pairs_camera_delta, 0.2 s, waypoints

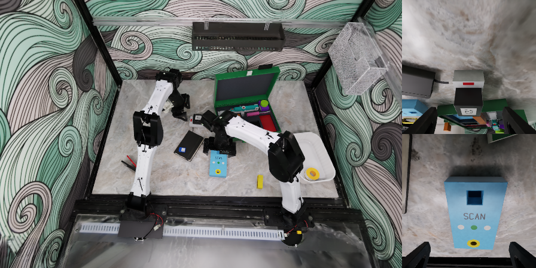R 78 92 961, -4 58 81, 99 10 -2, 92. L -72 -105 1078, 38 51 77, 13 -85 51, 74. Camera 956, -1 -51 -86

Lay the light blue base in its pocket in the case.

R: position x=+4 y=+15 z=+11 rotation rx=-2.0 ry=+2.0 rz=-1.8 grip=+1 | L: position x=+0 y=+0 z=+0 grip=+1
